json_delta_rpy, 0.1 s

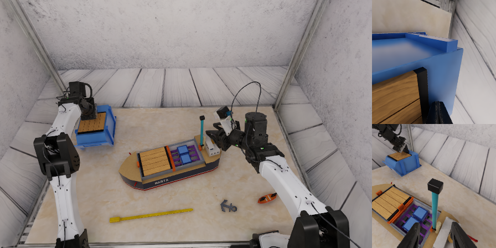R 368 -155 261, 66 67 -35, 72 -69 2, 43. L 615 399 124, 63 9 -77, 77 10 63, 0. Camera -136 -49 865, 66 -1 -75, -2 -100 -1

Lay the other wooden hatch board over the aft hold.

{"left": {"position": {"x": -2.3, "y": -0.4, "z": 0.0}}}
